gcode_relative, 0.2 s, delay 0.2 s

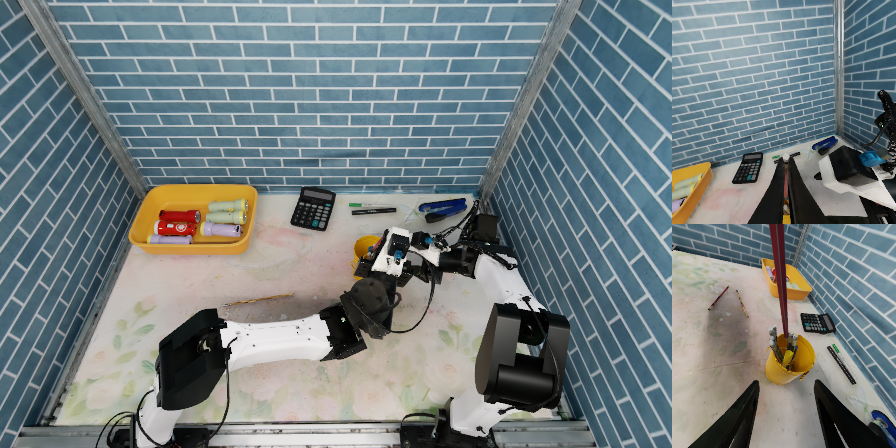R 365 -235 177, 41 81 -43, 91 -29 30, 57. L 319 -174 316, 97 -21 12, -19 -97 -17, 6. Camera -124 -62 888, 64 -1 -77, -1 -100 0

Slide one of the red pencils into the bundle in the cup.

T1 G91 G1 X0.0 Y0.0 Z0.0 A0.0 B0.0 C0.0 S56.7
T2 G91 G1 X3.6 Y0.5 Z-8.4 A0.0 B0.0 C0.0 S0.0
